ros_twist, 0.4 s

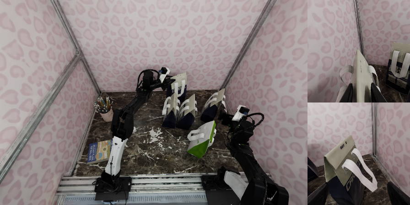R 339 -394 237, 98 -19 -8, -20 -97 -14, 89. L 558 -63 312, 37 -93 1, -92 -37 -10, 28. Camera -103 70 877, 63 0 -77, -2 -100 -1

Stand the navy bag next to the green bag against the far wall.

right_twist: {linear: {x: 0.000, y: 0.000, z: 0.000}, angular: {x: 0.00, y: 0.00, z: 0.00}}
right_gripper: {position: 0.089}
left_twist: {linear: {x: 0.009, y: -0.041, z: -0.027}, angular: {x: -0.01, y: 0.00, z: -0.25}}
left_gripper: {position: 0.000}
